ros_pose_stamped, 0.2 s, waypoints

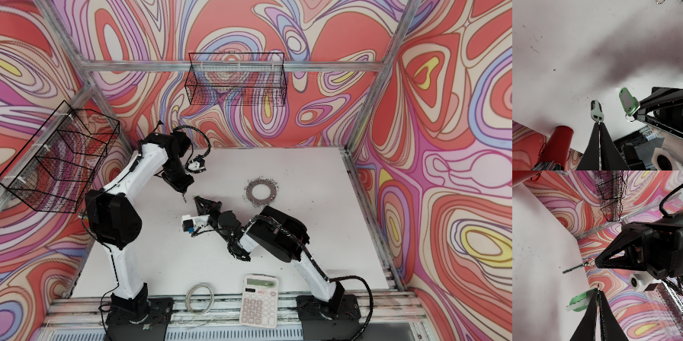R 338 143 142, 71 70 9, 21 -33 92, 2. L 367 197 164, -1 -1 -100, -65 -76 2, 1. Camera -121 -65 873, 63 -1 -77, -2 -100 0
right_pose: {position: {x: 0.3376, y: 0.1434, z: 0.1422}, orientation: {x: 0.375, y: 0.560, z: 0.725, w: 0.146}}
right_gripper: {position: 0.0024}
left_pose: {position: {x: 0.3672, y: 0.1974, z: 0.1641}, orientation: {x: 0.937, y: -0.349, z: -0.005, w: 0.008}}
left_gripper: {position: 0.0011}

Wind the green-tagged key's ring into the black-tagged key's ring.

right_pose: {position: {x: 0.3423, y: 0.1492, z: 0.1428}, orientation: {x: 0.337, y: 0.560, z: 0.737, w: 0.172}}
right_gripper: {position: 0.0000}
left_pose: {position: {x: 0.3692, y: 0.1954, z: 0.1678}, orientation: {x: 0.940, y: -0.342, z: -0.005, w: 0.005}}
left_gripper: {position: 0.0000}
